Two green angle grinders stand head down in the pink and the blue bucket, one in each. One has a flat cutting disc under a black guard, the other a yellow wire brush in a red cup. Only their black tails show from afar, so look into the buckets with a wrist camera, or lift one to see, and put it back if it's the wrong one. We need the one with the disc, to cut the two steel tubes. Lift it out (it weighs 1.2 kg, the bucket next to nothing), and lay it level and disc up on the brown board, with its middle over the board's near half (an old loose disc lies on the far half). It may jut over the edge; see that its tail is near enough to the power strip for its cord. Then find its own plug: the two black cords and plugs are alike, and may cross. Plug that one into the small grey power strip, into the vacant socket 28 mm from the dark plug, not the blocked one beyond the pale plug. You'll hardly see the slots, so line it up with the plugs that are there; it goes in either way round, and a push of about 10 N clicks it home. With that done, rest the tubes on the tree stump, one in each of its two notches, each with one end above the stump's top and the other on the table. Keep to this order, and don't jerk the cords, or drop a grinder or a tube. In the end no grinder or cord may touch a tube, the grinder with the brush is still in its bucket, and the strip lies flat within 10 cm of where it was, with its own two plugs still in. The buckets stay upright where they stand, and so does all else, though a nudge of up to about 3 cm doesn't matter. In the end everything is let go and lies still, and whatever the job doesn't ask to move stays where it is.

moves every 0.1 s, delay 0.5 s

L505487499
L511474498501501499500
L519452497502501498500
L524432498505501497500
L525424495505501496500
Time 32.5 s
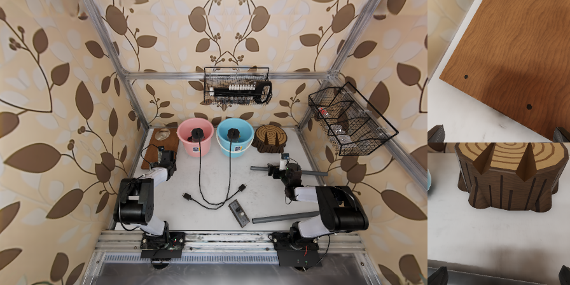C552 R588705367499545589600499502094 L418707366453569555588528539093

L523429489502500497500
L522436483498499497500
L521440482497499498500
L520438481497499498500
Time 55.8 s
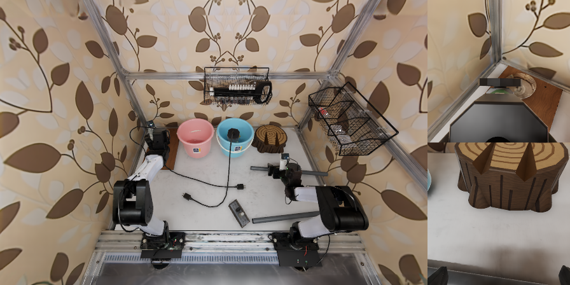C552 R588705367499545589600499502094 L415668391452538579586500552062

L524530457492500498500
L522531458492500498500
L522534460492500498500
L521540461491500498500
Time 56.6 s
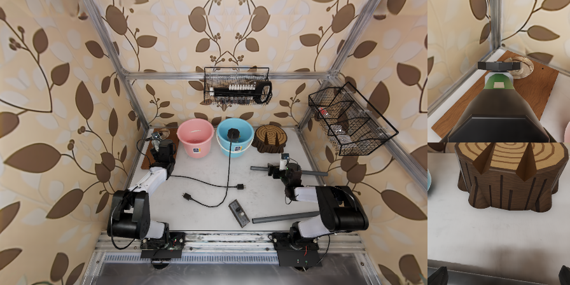C552 R588705367499545589600499502094 L423677377453538579586498552062

L514564469479504499500
L514567470477505500500
L510560475478505500500
L508557477481504500500
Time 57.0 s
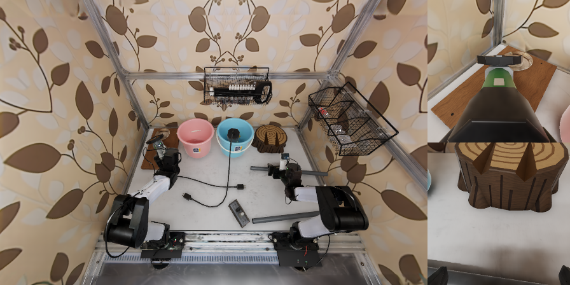C552 R588705367499545589600499502094 L427681371451534580583491555062

L506551479483504500500
L505546481485503500500
L505542482485503500500
L504540482485503501500
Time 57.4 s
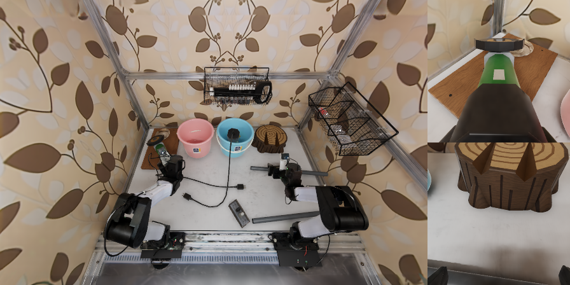C552 R588705367499545589600499502094 L431691366453539579584493554062

L504541481484503501500
L503538482486503501500
L502534483487502502500
L501532485489502502500
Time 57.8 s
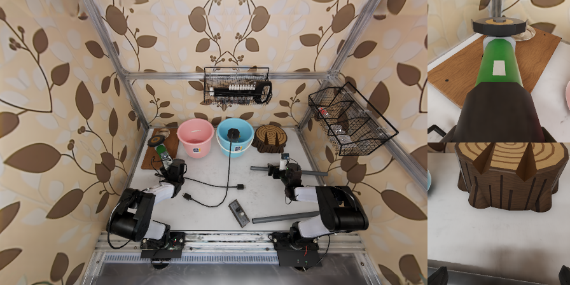C552 R588705367499545589600499502094 L432697365454541579584492553062

L501529485489502502500
L500525486490502502500
L500521486490501502500
L500520486490501502500
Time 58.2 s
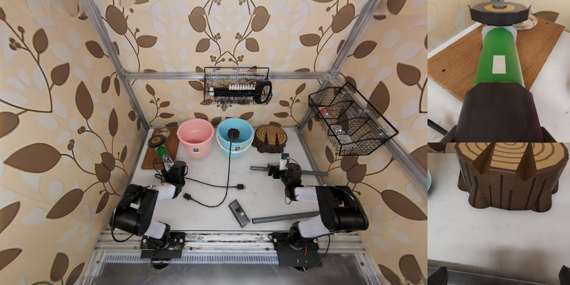C552 R588705367499545589600499502094 L432702364455545577585494552062

L500519486490501502500
L500519486490501502500
L500519486490501502500
L499519486490501502500
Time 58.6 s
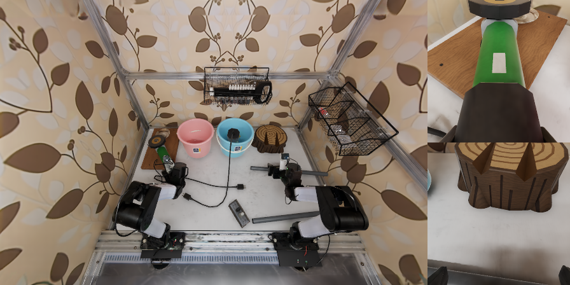C552 R588705367499545589600499502094 L433705364456545577585495552062

L498519487490501502500
L498518487491501502500
L498515489492500502500
L498512491493500502500
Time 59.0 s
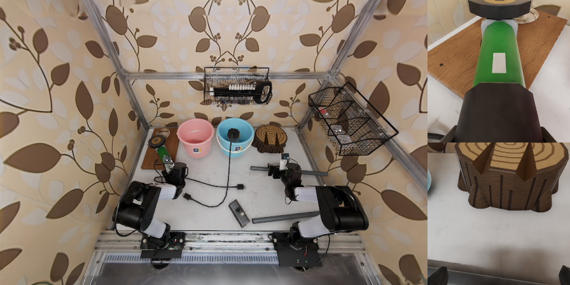C552 R588705367499545589600499502094 L433705364456545577585495552062

L497509493494499502500
L497505495496499501500
L497503497
L497501498
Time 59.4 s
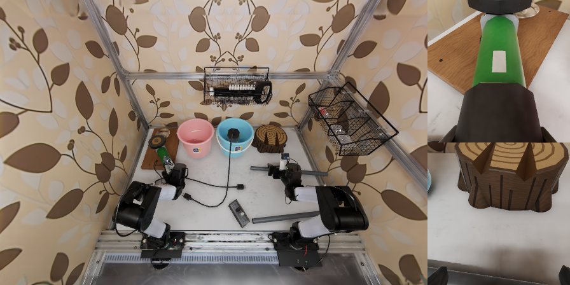C552 R588705367499545589600499502094 L433707362457548576586496551062

L498500499
L498500499
L498500499
L498500499
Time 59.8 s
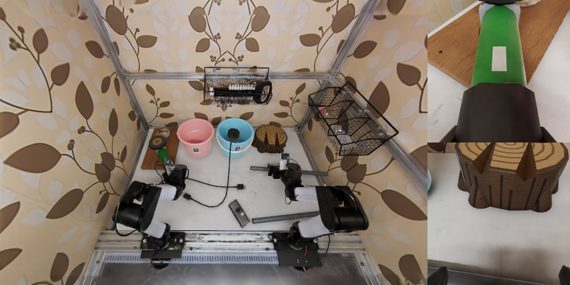C552 R588705367499545589600499502094 L433709361457551575586499550062

L498500499
L498499500
L498499500
L498499500
